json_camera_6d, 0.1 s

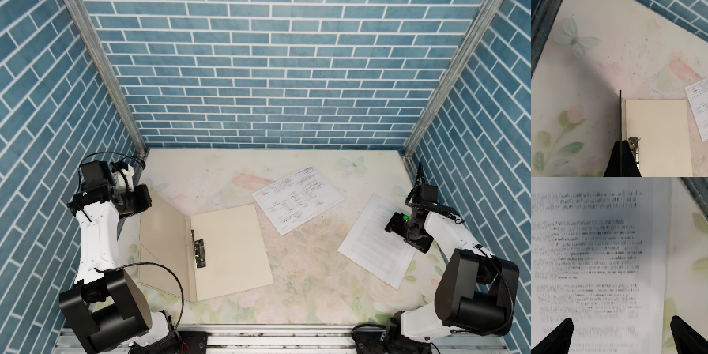R 446 193 912, 16 41 90, 79 49 -37, 84. L -346 68 832, 14 2 99, 92 -38 -12, 3. Camera 896, 1 -63 -78
{"right": {"position": [0.446, 0.193, 0.912], "rotation": [0.589, -0.769, 0.248, 0.792, 0.487, -0.368], "gripper": 0.084}, "left": {"position": [-0.346, 0.068, 0.832], "rotation": [-0.370, -0.926, 0.074, 0.918, -0.376, -0.124], "gripper": 0.003}}

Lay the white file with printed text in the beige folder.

{"right": {"position": [0.449, 0.196, 0.909], "rotation": [0.590, -0.770, 0.242, 0.787, 0.483, -0.383], "gripper": 0.084}, "left": {"position": [-0.348, 0.067, 0.831], "rotation": [-0.379, -0.923, 0.067, 0.916, -0.385, -0.114], "gripper": 0.000}}
